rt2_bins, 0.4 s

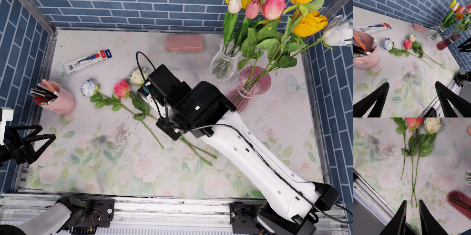R 282 4 217, 15 19 -97, 80 -59 1, 24. L 236 380 196, 59 -59 -54, -35 -80 49, 92. Camera 146 -9 747, 26 0 -96, 3 -100 1

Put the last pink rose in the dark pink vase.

0 138 141 87 124 131 128 205 128 128 128 128 128 128 0
